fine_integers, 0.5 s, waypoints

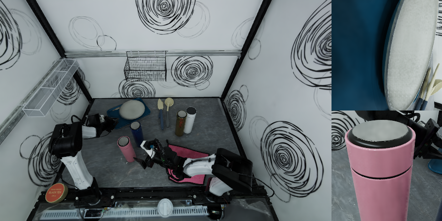R 185 66 179, 44 88 -17, 90 -44 0, 93. L 475 281 59, 74 -46 -49, 42 -26 87, 25. Camera -133 -56 881, 65 -2 -76, -2 -100 0
18501,6642,17916,-16952,-10532,-14245,9340,47519,28149,5923,18696,10440,6117,2460

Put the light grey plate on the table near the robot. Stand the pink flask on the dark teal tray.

19371,8900,17455,-16953,-10552,-14235,9340,49886,27107,2825,18726,10463,6035,2396
